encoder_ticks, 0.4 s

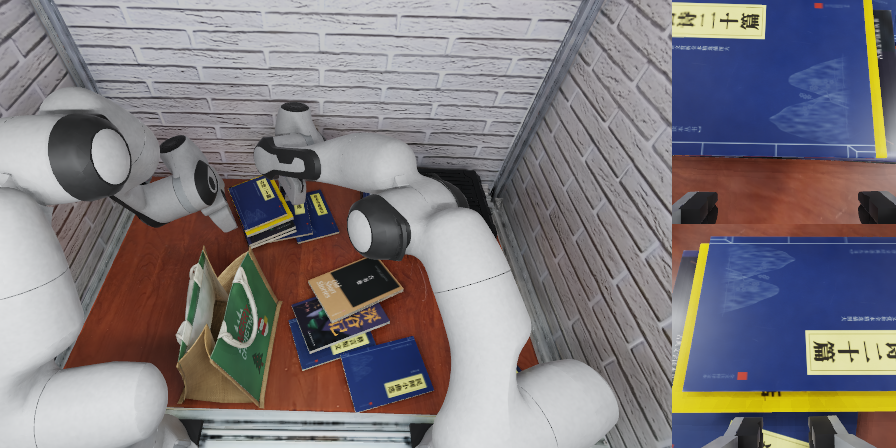R joints 21 64 14 -59 -3 121 -43, 665 98 77, -9 15 -98, 89 45 -1, 25. L joints 10 33 -14 -122 -19 158 124, 585 254 64, 9 -25 -96, -89 -45 3, 78. Camera -115 -40 891, 63 -1 -78, 1 -100 3
2287,2771,2205,1376,2018,3429,1562,25,2164,2419,1892,663,1835,3845,3458,78

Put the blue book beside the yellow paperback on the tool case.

2298,2803,2199,1422,2014,3413,1569,26,2156,2450,1892,679,1824,3875,3477,78
